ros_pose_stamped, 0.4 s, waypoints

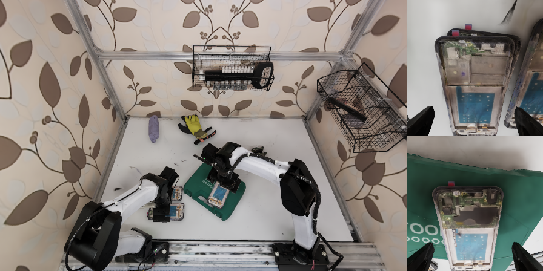R 246 -15 86, -2 -1 -100, -47 -88 2, 91. L 161 234 34, 0 0 -100, 100 1 0, 92. Camera -135 62 899, 63 1 -77, 1 -100 -1
right_pose: {position: {x: 0.2461, y: -0.0148, z: 0.0864}, orientation: {x: 0.970, y: -0.242, z: -0.008, w: 0.009}}
right_gripper: {position: 0.0906}
left_pose: {position: {x: 0.1606, y: 0.2343, z: 0.0339}, orientation: {x: -0.705, y: -0.710, z: 0.001, w: 0.001}}
left_gripper: {position: 0.0921}

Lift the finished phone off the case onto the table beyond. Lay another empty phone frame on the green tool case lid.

right_pose: {position: {x: 0.2461, y: -0.0105, z: 0.0705}, orientation: {x: 0.970, y: -0.243, z: -0.008, w: 0.002}}
right_gripper: {position: 0.0908}
left_pose: {position: {x: 0.1602, y: 0.2354, z: 0.0216}, orientation: {x: -0.711, y: -0.703, z: -0.001, w: 0.001}}
left_gripper: {position: 0.0918}
